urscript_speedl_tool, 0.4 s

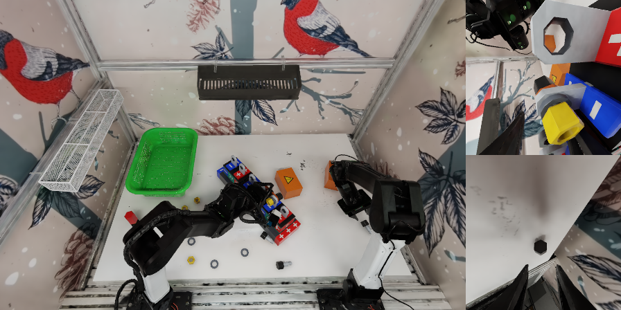R 489 828 391, 56 78 -28, 82 -50 27, 36. L 128 743 445, 77 26 59, -21 97 -15, 54. Camera 887, 0 77 64, 100 0 0

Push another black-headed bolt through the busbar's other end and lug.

speedl(in_tool([0.000, 0.000, 0.000, 0.00, 0.00, 0.00]), a=5) # right
rq_move(154) # right
speedl(in_tool([0.000, 0.000, -0.001, 0.00, 0.00, 0.00]), a=5) # left
rq_move(104) # left
